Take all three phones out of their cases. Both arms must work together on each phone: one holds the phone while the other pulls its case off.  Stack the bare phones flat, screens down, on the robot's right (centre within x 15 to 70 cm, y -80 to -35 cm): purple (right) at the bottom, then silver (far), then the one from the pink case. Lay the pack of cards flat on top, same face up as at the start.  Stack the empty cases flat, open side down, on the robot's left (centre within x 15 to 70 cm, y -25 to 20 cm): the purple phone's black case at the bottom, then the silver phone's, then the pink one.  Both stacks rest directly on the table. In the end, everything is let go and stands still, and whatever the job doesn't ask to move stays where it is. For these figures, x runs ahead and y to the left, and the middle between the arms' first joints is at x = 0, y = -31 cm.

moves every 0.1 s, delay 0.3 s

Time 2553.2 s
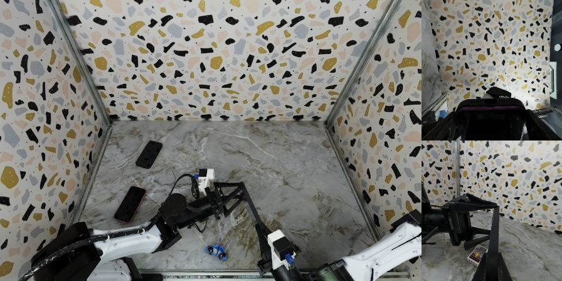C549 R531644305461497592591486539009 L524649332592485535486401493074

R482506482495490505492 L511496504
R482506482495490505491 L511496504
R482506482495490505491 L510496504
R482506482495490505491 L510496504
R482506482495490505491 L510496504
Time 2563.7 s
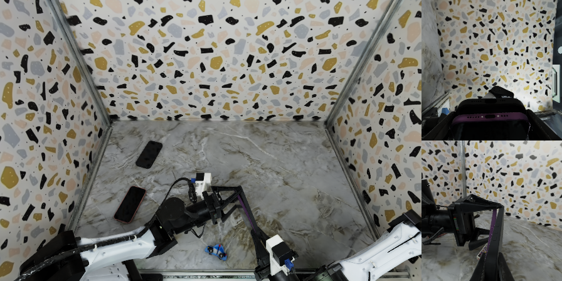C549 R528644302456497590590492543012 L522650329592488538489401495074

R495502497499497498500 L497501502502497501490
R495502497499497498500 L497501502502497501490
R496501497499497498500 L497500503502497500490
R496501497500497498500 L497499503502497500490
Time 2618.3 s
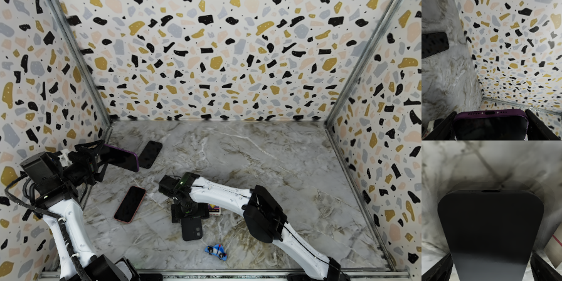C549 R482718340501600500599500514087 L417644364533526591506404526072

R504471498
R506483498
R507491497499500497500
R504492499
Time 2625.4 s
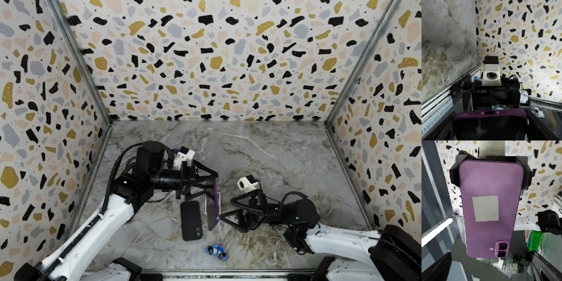C549 R511646318404473497473596497092 L503645336595528510528404505072

L507499490500504500490
L506499491500503500490
L504499493
L503499496
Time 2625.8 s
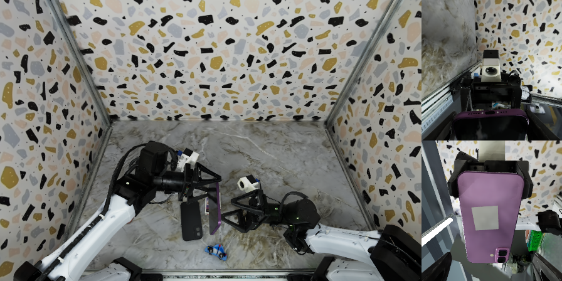C549 R511646317404473497473596497092 L505645334596528506528404504072

L502499497
L502499497
L501499498
L501499498
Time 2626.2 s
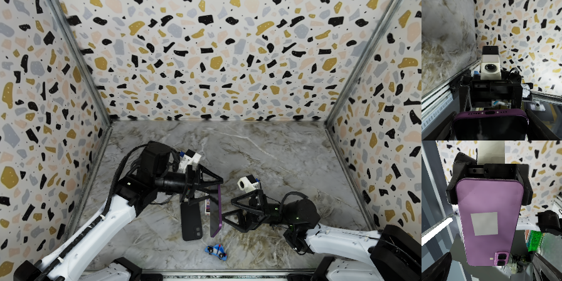C549 R511646317404473497473596498092 L506645332596528504528404503072

L501499498
hold
hold
hold
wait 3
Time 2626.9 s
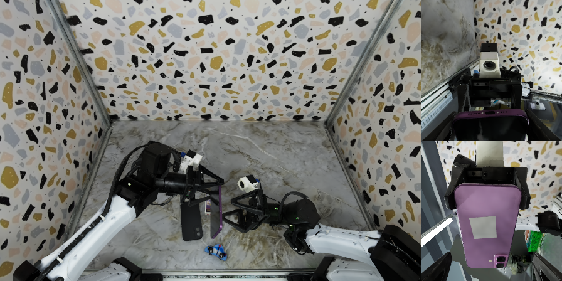C549 R511646318404473498473596497092 L507645331596528503528404503072

R494495499497500502500
R489490499495501503500
R486489500495502503500
R486489502496502503500
R487487505497502503500
R490488506498502502500
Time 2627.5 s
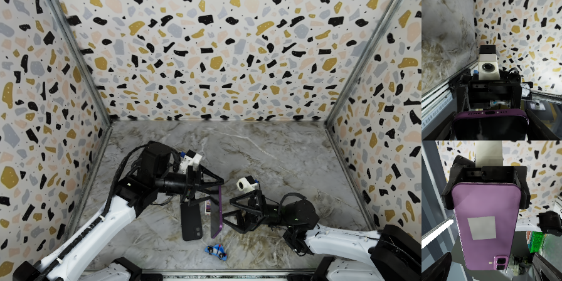C549 R510646317404473499473596495092 L507645331596528504528404503072

R490489505
R489489504
R488488502
R489489502
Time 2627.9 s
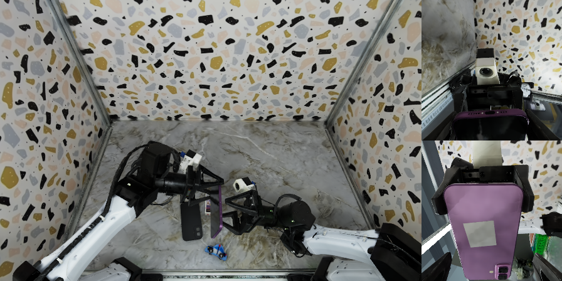C549 R507645317404472502472596493092 L507645332596528504528404503072

R492491502
R495491503
R496491502
R496491502502499502500
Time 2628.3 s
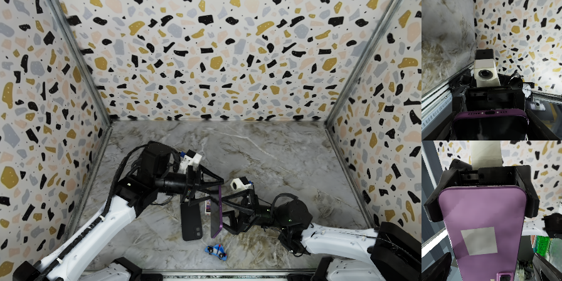C549 R505644317404472503472596491092 L507644332596528504528404503072

R496490502502499502500
R497492501502499502500
R499495499
R500498499
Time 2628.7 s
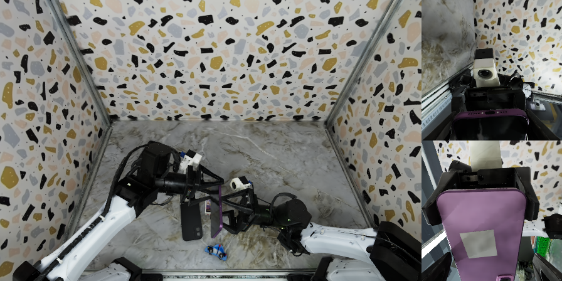C549 R504644318404472503472596491092 L507644332596528504528404503072

R500498499
R500497498
R500497497
R501497498
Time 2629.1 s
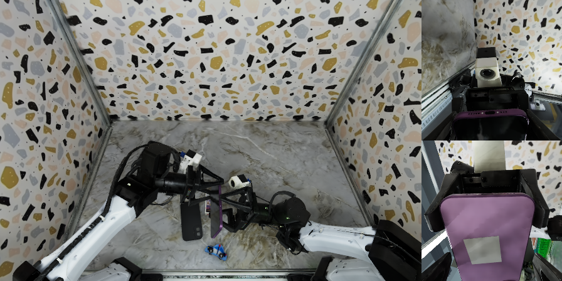C549 R503643318404472503471595492092 L507644332596528504528404503072

R501498498
hold
hold
hold
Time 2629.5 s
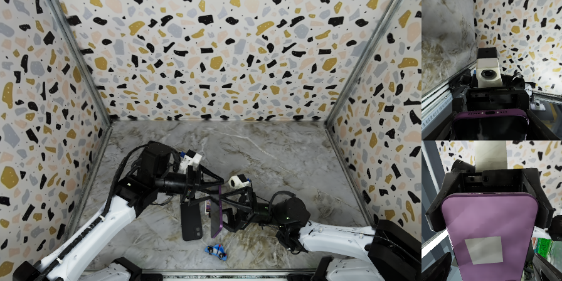C549 R503642318404471502471595492092 L507644332596528504528404503072

R500500500500500500463
R500500500500500500463
R500500500500500500480
R500499500500500500485
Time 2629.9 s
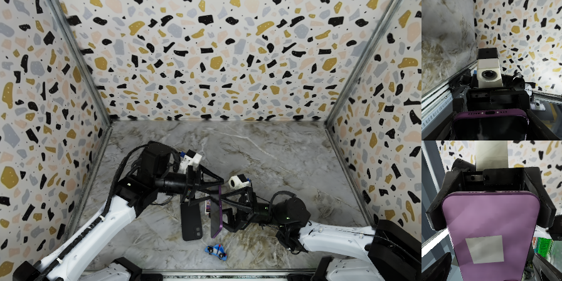C549 R504642318404471502471595493084 L507644332596528504528404503072

R500500500500500500485
R500500500500500500485
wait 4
L500500500500500500522
L500500500500500500522
L500501500500500500515
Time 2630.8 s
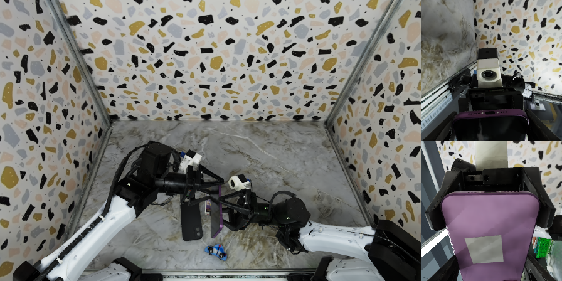C549 R503642318404471501471595493071 L507644332596528504528404503072

L500502500
L500503500
L500503500
L500503500
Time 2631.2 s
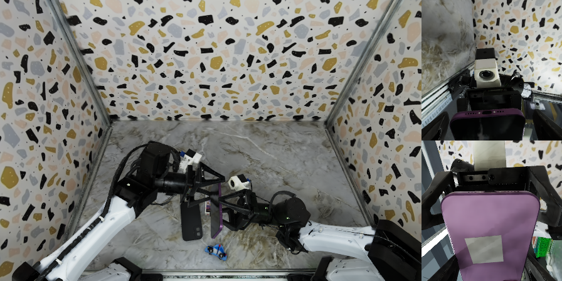C549 R503642318404471501471595493071 L507644332596527504527404502091

L500503500
L500503500
L500503500
L500503500
L500503500
L500503500
L500502500
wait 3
L488498500
L477495500
L469496510503498503500
L468494518508497505500
L478491515509499504500
R496507512500504496490 L484499521510498507500
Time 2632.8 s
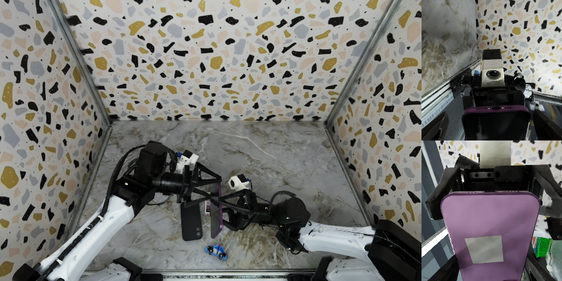C549 R503642318404471501471595493071 L503646333596529505529404505091

R492515523500508491490 L487506526510497509500
R489519530499511489490 L487506533512495510500
R489523535499513487490 L483508538513493512500
R491527538500513485490 L481509540514493514500
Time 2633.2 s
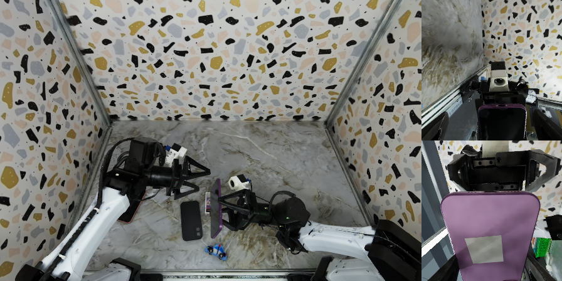C549 R503643318404473502472596493071 L496646340593534511534406501091

R493527537500513485490 L480509540514493514500
R495528536500512484490 L478511540514493515500
R496528533501511484490 L476512540514494516500
R497528532501511484490 L475511540513494517500
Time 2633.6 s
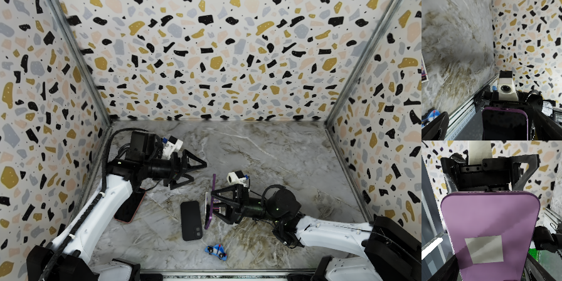C549 R500649327402485512484599494071 L492651350589542519544410496091

R499529530501510483490 L473512539512495517500
R501529529501509483490 L471514537512496518500
R503528528501509483490 L469515536511496518500
R506528527501508482490 L467515535510497519500
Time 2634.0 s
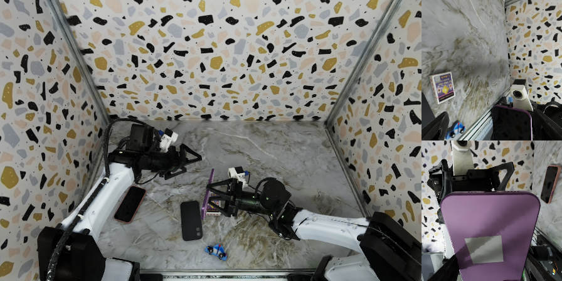C549 R498657336403500523499600494071 L486657362581552528556418490091

R507528525501507482490 L466515534510497519500
R509528524501506482490 L465515534509498520500
R510529521501505482490 L463517532508499520500
R511529519500504482490 L462517531507499520500
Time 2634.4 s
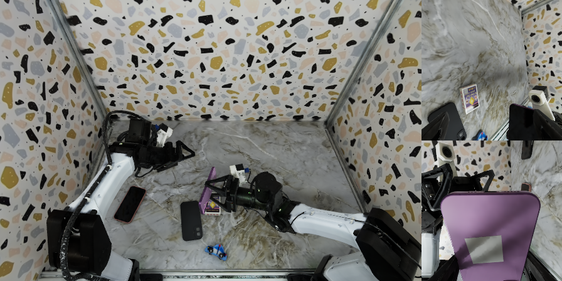C549 R499666344407517531516599493071 L478664372571562535569429487091

R512528518500504482490 L460518528506500521500
R509519513500502487490 L471510520505500516500
R511518512500502487490 L470510519504501516500
R512520511500502486490 L467512519504501517500
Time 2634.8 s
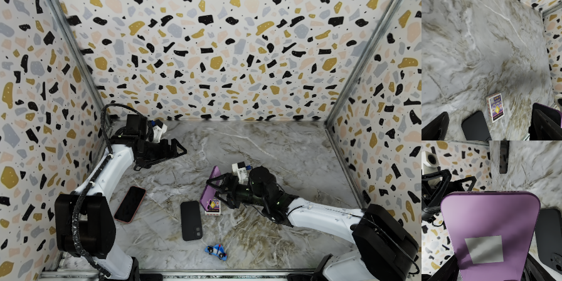C549 R502674350413533537533594492071 L468671381559571539580442485091

R514522513499502484490 L460516523503501519500
R511517510499501487490 L468513517502501515500
R514518509498500487490 L467513515502502515500
R516519507498500485490 L465513514501503516500
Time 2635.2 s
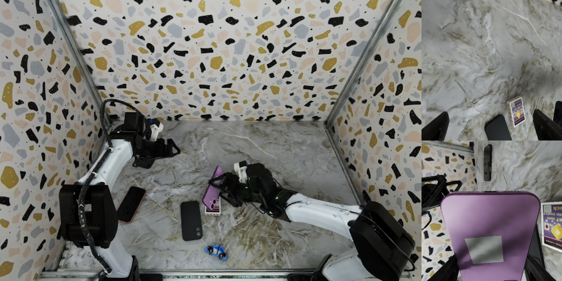C549 R505680354420545539545589490071 L460677387549577541587454482091

R519521508498500483490 L458516517501503519500
R515517505498500487490 L466512513501502515500
R517518504497499487490 L466514510499502515500
R519520503496499485490 L463514510499503516500
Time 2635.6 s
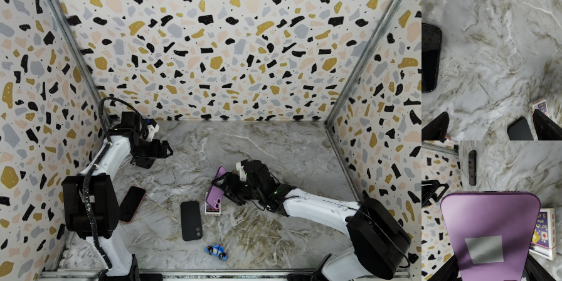C549 R509685357428556540557581489071 L451683391539583540592466480091

R521521504496499483490 L457518513498504518500
R516516502496499487490 L465514509498503515500
R519517500495498487490 L464514506497504515500
R522518499494497485490 L462514505496505516500
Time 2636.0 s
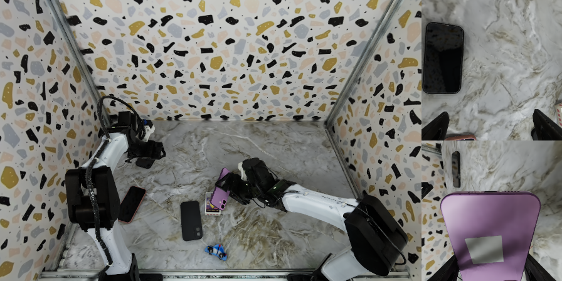C549 R513690358436567539568572487071 L442689395529588538595478478091

R525520499494497483490 L455517507495505518500
R531521496492496480490 L464514504496503514500
R537523492490495477490 L477507500497502510500
R542523488488494474490 L488499499499501506500
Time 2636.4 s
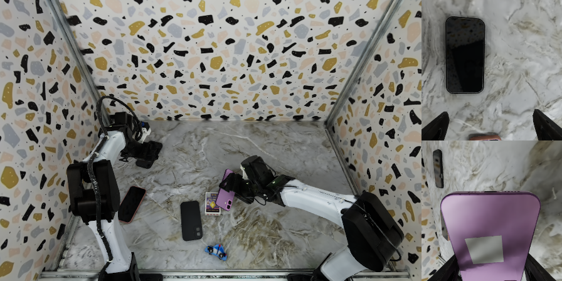C549 R518694360445575537577562487071 L433695397519592535596490474091

R545523484486493473490 L492496500499501504500
R547521480485492473490 L493496500499500503500
R549519476483491473490 L494496500
R551515473481490474490 L494497501
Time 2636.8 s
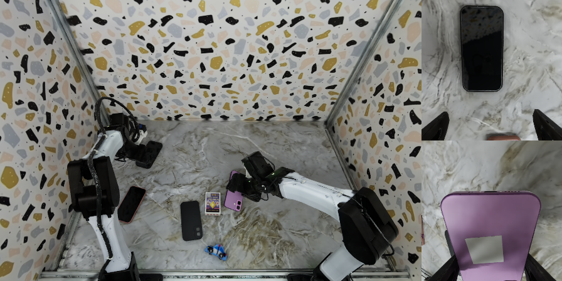C549 R526698360460586531588545487071 L427699398513594532596496472091

R551511470480489474490 L496498500
R548510469479490476490 L497500500
R546510467479490478490 L498502499
R535517470483493483490 L499502500
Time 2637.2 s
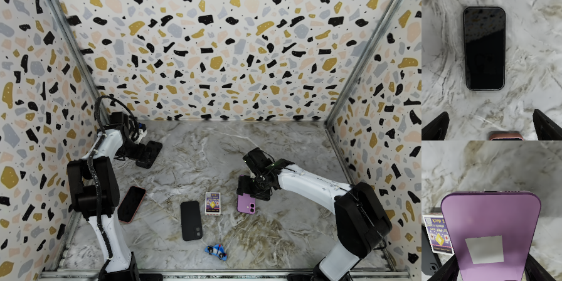C549 R537701358479596520597523491071 L426697398511594532596499471091

R526522474486496488490
R518525478489498492490
R515527479489500494490
R514527480490501495490
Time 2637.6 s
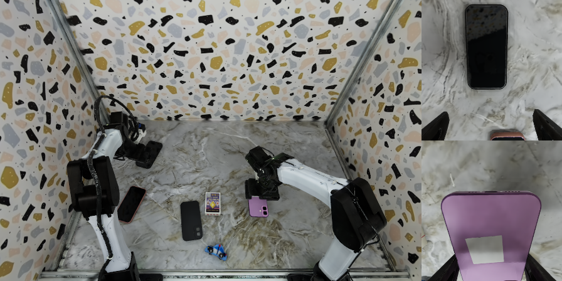C549 R546703355494599509600506499071 L426698398510594531596499472091

R513521481491501495490
R513518482491501496490
R513518482491501496490
R513520481491501495490
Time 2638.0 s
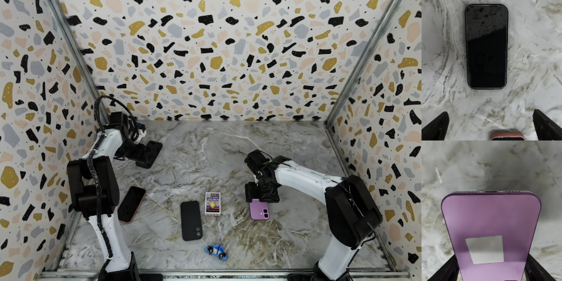C549 R547708354496600507600504500071 L426698398510595531596499472091

R514521480490502495490
R514521480490502495490
R513517480491502496490
R513514480491502496490
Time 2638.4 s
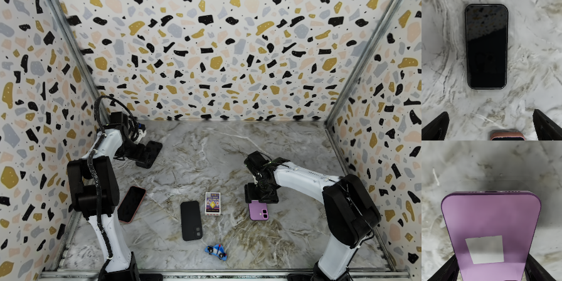C549 R547710354496600507600504501071 L426698398510595531596499472091

R513512479491502496490
R513511480491502495490
R514511479490502495490
R514511479490502495490
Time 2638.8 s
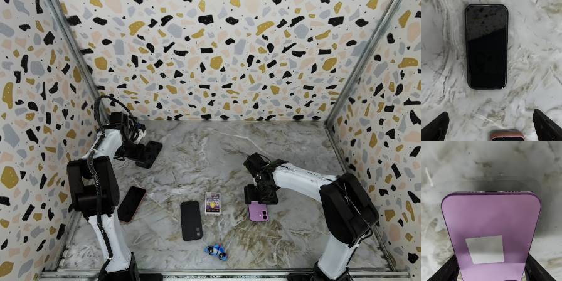C549 R547712355496600508600504501071 L426698398510595531596499472091

R513510480491501496490
R510507484493501497490
R506503490495501498490
R501500495
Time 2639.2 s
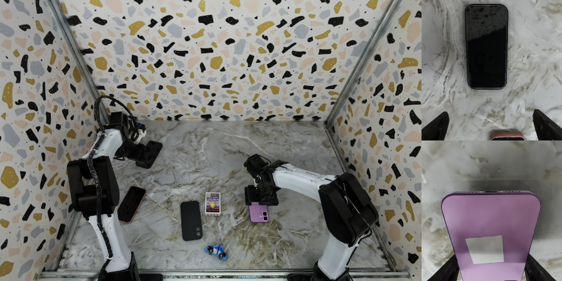C549 R548714353497600505600503500071 L426698398510595531596499472091

hold
hold
R498499501
R499499502
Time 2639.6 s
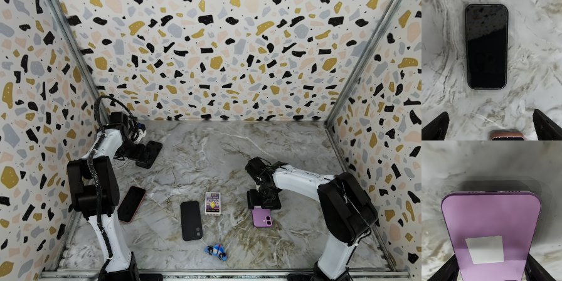C549 R550715350500600500600500500071 L426698398510595531596499472091

R499499502
R499499502
R499499502
R499499502
R499499502
R499499502
R499501502
R499503502
R498505502
R498506502
R499505501
R499503501
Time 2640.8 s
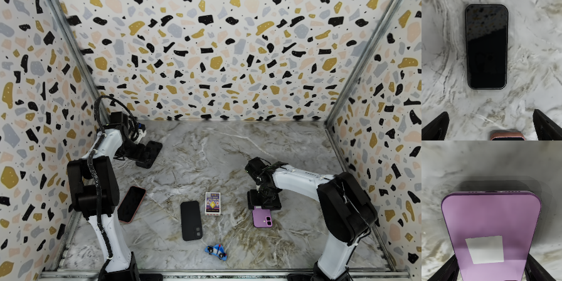C549 R551716349501600499600499499071 L426698398510594531596499472091

R499502500
R500502499
R500502499
R500502499
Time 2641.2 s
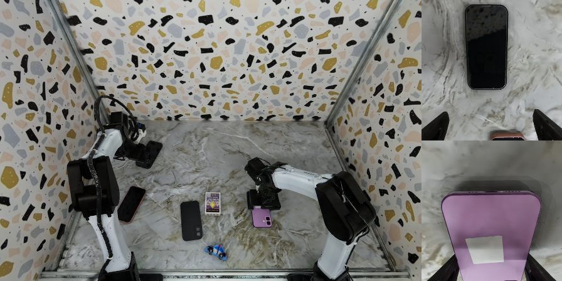C549 R550716350501600500600499499071 L426698398510594531596499472091

R500502499
R501502498
R501502498
R501502498
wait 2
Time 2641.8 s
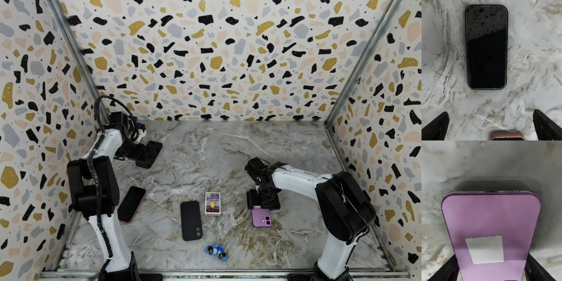C549 R550717350500600500600500499071 L426698398510594531596499472091

hold
R500502499
R500504499
R500504499
R500503500
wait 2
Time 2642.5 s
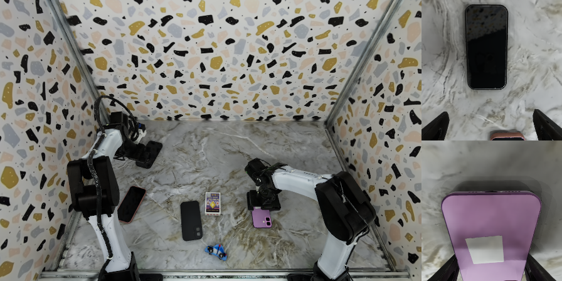C549 R550717350500600500600500499071 L426698398510594531596499472091

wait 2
R500502500
R500504500
R500504500
R500503500
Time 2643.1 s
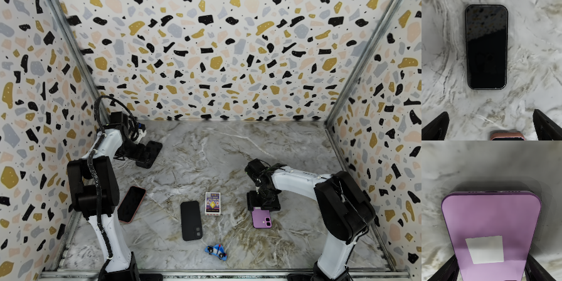C549 R550718350500600500600500499071 L426698398510594531596499472091

R500503500
R500503500
R500503500
R500503500
R500503500
R500503500
R500503500
R500503500
R500503500
R500503500
R500503500
R500505500
R500507500
R500507500
R500506500
R500506500
R500506500
R500506500
R500506500
R500506500
R500506500
R500506500
R500506500
R500506500
R500506500
R500506500
R500506500500500500516
R500506500500500500516
R500506500500500500513
R499506498
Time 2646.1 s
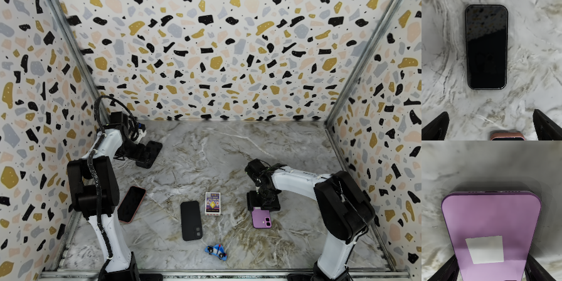C549 R550718350500600500600500499072 L426698398510594531596499472091

R500506498
R500506499
R500506499
R500506499
R500506499
R500506499
R500506499
R500506498
R500506499
R500506499
R500506499
R500506499
R500506498
R500506499
R500506499
R500498499
R500489499
R500481499
R500473499
R499465500
R497458502
R498454501
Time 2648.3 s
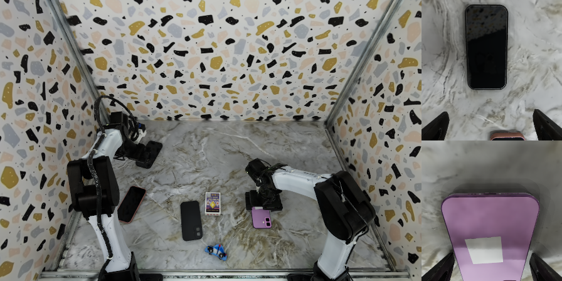C549 R551718350500600499600500498085 L426698398510594531596499472091

R499452500
R500461499
R500470498
R501477497
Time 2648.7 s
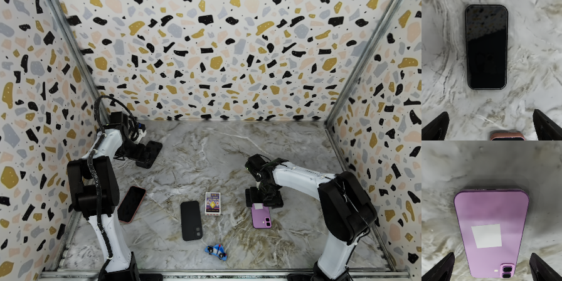C549 R550712350501600498600499498085 L426698398510594531596499472091

R500479498
R499479500
R498481501503499501500
R499487501
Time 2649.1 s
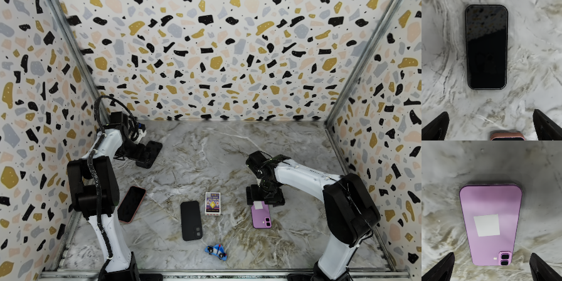C549 R551708350501600498600499498085 L426698398510594531596499472091

R500495500
hold
hold
hold
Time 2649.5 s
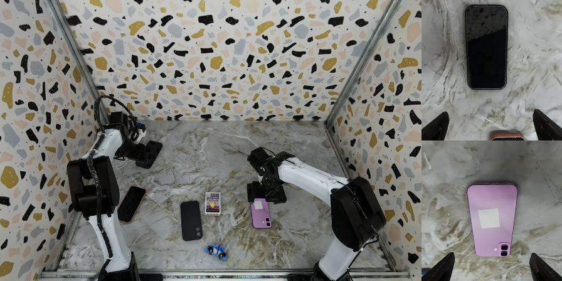C549 R550703350499600500600501498085 L426698398510594531596499472091

R499502501
R499501501
hold
R499501501
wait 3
L501507509497500501500
L503515519493500502500
L504524526490500503500
L507530522486500504500
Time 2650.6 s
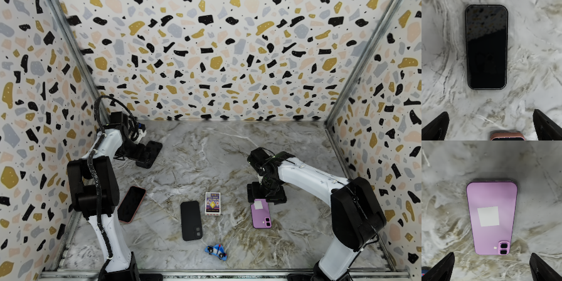C549 R550703350500600500600500499085 L426698398510594531596499472091

L506524506488500503500
L503519502488499503500
L501516500488499503500
L500516506490498503500
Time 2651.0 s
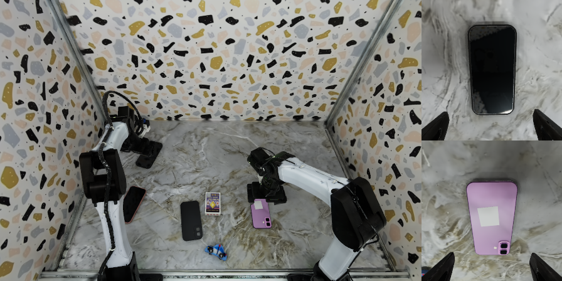C549 R550703350500600500600500499085 L427704410509596527596499470091

L503516498490499503500
L504518490490499502500
L502515491491499502500
L500514494493499502500
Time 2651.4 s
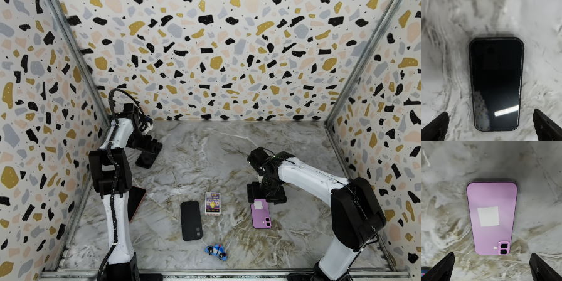C549 R550703350500600500600500499085 L427707415507597522596499470091

L500514496494499502500
L501515493494499502500
L501515493495499502500
L501515494496499502500
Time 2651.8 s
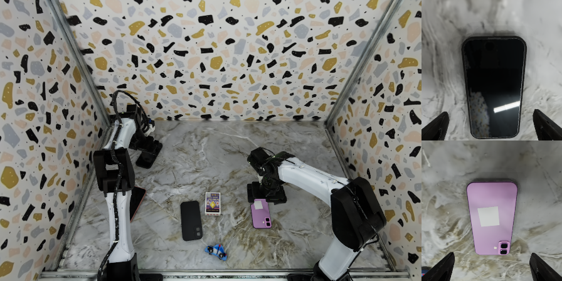C549 R550703350500600500600500499085 L428710415507598518595499470091

L501514494496499502500
L500514493496499501500
L501514492495499501500
L501515491495499501500
